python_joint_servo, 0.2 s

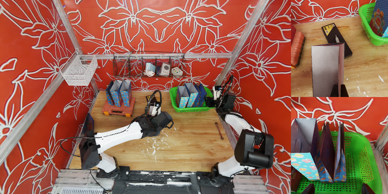R joints -9 90 60 4 -15 -8, 473 -339 211, 90 10 -42, 11 -99 1, 63. L joints -61 82 69 -37 -44 -35, 283 53 231, 83 -4 -56, -10 -99 -7, 2. Camera -151 72 881, 67 6 -74, 7 -100 -2
right.servo_j([-0.153, 1.570, 1.047, 0.066, -0.253, -0.139])
right.gripper.move(0.063)
left.servo_j([-1.057, 1.439, 1.204, -0.648, -0.774, -0.612])
left.gripper.move(0.002)

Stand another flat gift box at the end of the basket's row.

right.servo_j([-0.103, 1.540, 1.120, -0.153, -0.185, -0.037])
right.gripper.move(0.064)
left.servo_j([-1.003, 1.200, 1.024, -0.542, -0.632, -0.419])
left.gripper.move(0.000)
